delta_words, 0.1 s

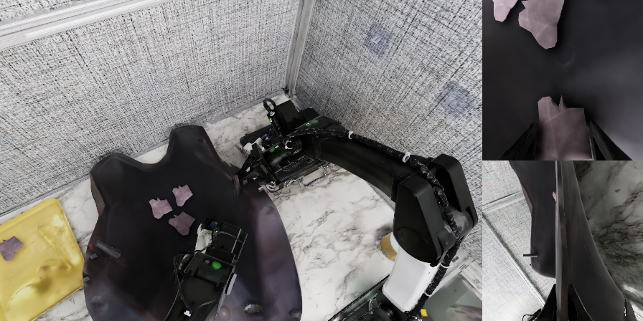R -9 574 300, -83 47 -31, 55 81 -23, 11. L -132 685 120, -48 83 27, 86 51 -6, 51. Camera 752, -1 85 53, 100 1 0

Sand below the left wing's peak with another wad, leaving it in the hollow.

R close 10 L up 3 away 1 tipaway 0 close 41
